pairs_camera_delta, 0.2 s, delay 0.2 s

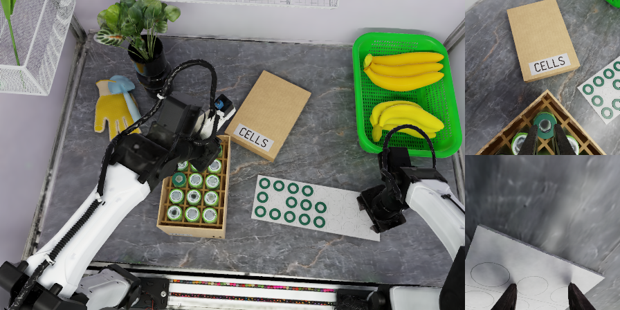R 354 161 882, -2 44 90, 36 84 -41, 50. L -43 -33 750, 42 -13 90, 69 69 -22, 17. Camera 901, 0 -34 -94

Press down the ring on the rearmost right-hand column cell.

R: position x=+2 y=+0 z=+3 rotation rx=+0.0 ry=+0.7 rz=+0.2 grip=-1 | L: position x=-4 y=+18 z=+35 rotation rx=-6.0 ry=-3.5 rz=+0.8 grip=+1
